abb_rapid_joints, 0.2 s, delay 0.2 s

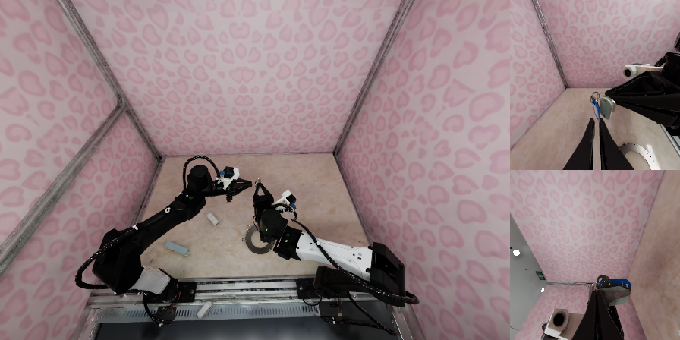R joints 62 70 44 31 55 87, 287 -64 319, 99 12 4, 4 0 -100, 1. L joints -29 86 60 20 51 12, 311 -21 300, 17 -98 -8, -98 -16 -11, 8. Camera -101 -45 888, 63 0 -77, -2 -100 -1
T_ROB_R: MoveAbsJ [61.8,70.1,43.7,30.5,55.1,86.7], vmax, fine, tool0;
T_ROB_R: g_MoveTo 1.3;
T_ROB_L: MoveAbsJ [-29.4,86.4,59.9,19.7,50.9,11.9], vmax, fine, tool0;
T_ROB_L: g_MoveTo 7.9;

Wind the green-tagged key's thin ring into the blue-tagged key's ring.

T_ROB_R: MoveAbsJ [62.2,71.2,40.9,38.7,56.7,61.0], vmax, fine, tool0;
T_ROB_R: g_MoveTo 0.0;
T_ROB_L: MoveAbsJ [-29.9,83.4,69.5,-3.3,48.9,23.1], vmax, fine, tool0;
T_ROB_L: g_MoveTo 7.4;
